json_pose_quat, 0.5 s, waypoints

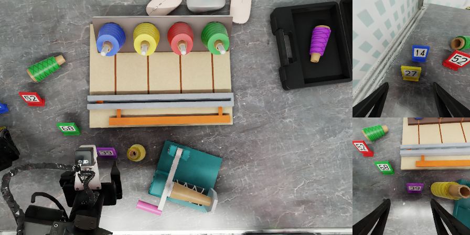R 221 161 87, 62 6 -78, 3 -100 -5, 78. L 281 440 59, 66 34 -66, 43 -90 -4, 85. Camera 278 -4 719, 10 -3 -99, 0 -100 3
{"right": {"position": [0.221, 0.161, 0.087], "rotation": [0.028, -0.944, -0.004, -0.329], "gripper": 0.078}, "left": {"position": [0.281, 0.440, 0.059], "rotation": [0.106, -0.892, -0.192, -0.395], "gripper": 0.085}}

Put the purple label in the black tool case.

{"right": {"position": [0.225, 0.154, 0.075], "rotation": [0.000, -0.941, -0.008, -0.338]}, "left": {"position": [0.280, 0.439, 0.058], "rotation": [0.106, -0.893, -0.192, -0.393], "gripper": 0.086}}
